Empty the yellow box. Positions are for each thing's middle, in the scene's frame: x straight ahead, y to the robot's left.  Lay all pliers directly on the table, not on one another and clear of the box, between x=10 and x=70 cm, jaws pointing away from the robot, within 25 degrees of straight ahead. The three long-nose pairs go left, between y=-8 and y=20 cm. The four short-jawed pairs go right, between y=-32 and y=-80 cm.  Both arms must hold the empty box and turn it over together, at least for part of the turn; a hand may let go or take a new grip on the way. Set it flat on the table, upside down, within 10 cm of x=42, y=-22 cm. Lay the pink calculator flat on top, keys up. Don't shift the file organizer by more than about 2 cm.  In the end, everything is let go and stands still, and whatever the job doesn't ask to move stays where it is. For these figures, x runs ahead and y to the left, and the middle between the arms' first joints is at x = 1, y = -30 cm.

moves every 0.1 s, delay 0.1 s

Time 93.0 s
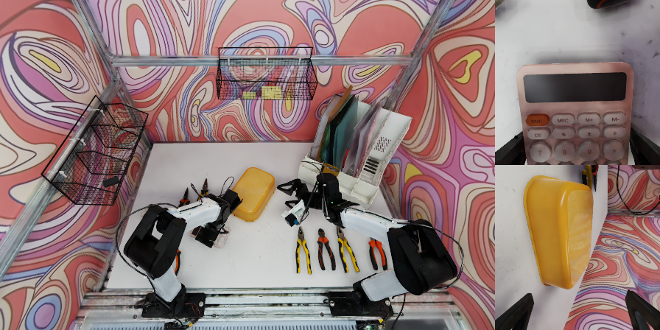C551 R531690369423545546462411523089 L458719345468594514538500593090

L502501501
L502501501
L502501501
L502501501
L502501501
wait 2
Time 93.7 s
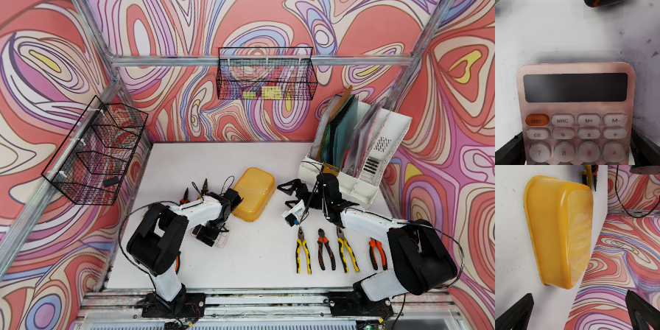C551 R531690369423545546462411523089 L458719346468594513537500593090

hold
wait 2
L500501499499500500494
L500501499500500500494
L499501498500500500488
L499501498500500500488
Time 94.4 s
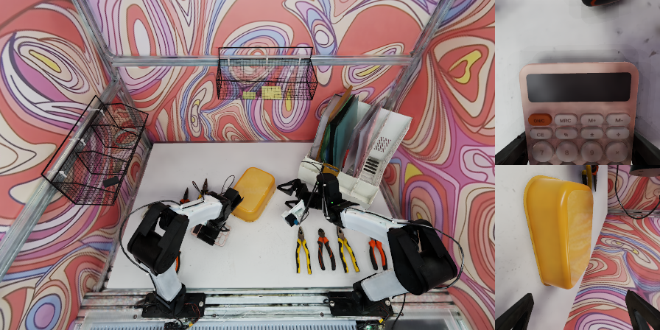C551 R531690369423545546462411523089 L458719346468594513537499593086

L499501498500500500494
L499501498500500500494
L499486497500503500494
L499471497500506500504
L499449497500510500500
